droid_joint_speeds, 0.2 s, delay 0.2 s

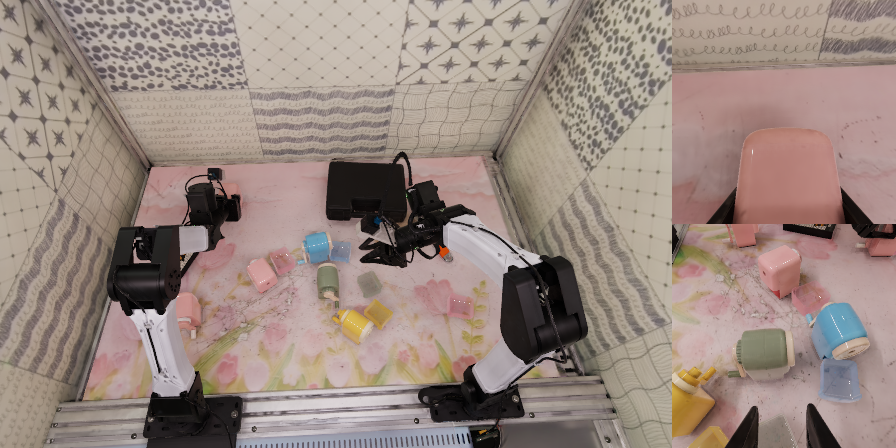R joints 16 95 65 -38 -50 -62, 306 -84 152, 2 80 -60, 100 -4 -2, 30. L joints -2 122 67 25 3 2, 556 285 59, 86 -7 -51, -7 -100 2, 54. Camera -100 9 906, 55 -3 -84, -5 -100 0

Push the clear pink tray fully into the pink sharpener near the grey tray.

[0.00, 0.00, 0.00, 0.00, 0.00, 0.00, 0.67, 0.00, -0.03, 0.00, -0.05, -0.02, -0.01, 0.14]
